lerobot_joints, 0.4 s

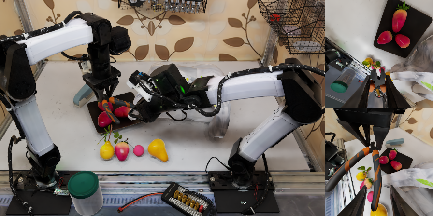R joints 66 68 41 -7 4 3, 156 27 177, 40 74 -54, 88 -47 0, 45. L joints -43 89 88 -89 -3 -87, 199 133 195, 3 5 -100, 70 -71 -1, 29. Camera -521 -55 756, 76 0 -65, 0 -100 0
{"right_j1.pos": 66.1, "right_j2.pos": 67.6, "right_j3.pos": 41.4, "right_j4.pos": -7.4, "right_j5.pos": 4.2, "right_j6.pos": 3.0, "right_grip.pos": 49, "left_j1.pos": -43.0, "left_j2.pos": 89.2, "left_j3.pos": 87.9, "left_j4.pos": -89.0, "left_j5.pos": -2.7, "left_j6.pos": -87.1, "left_grip.pos": 32}

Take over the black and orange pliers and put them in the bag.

{"right_j1.pos": 65.8, "right_j2.pos": 68.3, "right_j3.pos": 41.8, "right_j4.pos": -5.5, "right_j5.pos": 4.1, "right_j6.pos": 2.8, "right_grip.pos": 0, "left_j1.pos": -42.9, "left_j2.pos": 88.9, "left_j3.pos": 87.6, "left_j4.pos": -88.7, "left_j5.pos": -2.7, "left_j6.pos": -87.2, "left_grip.pos": 0}
